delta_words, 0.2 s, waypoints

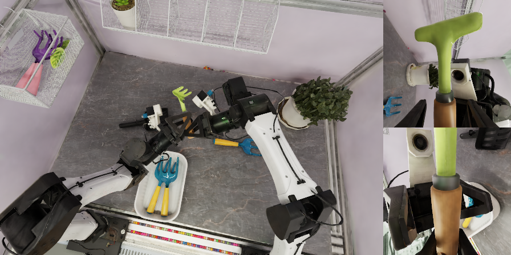R -4 561 192, -86 49 -15, 47 87 17, 23. L -12 555 238, 75 -10 65, -5 -99 -10, 55. Camera 781, 0 94 35, 100 0 0

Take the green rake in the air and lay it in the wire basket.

R right 0 close 23 L left 1 down 4 away 1 tipnear 1 open 1
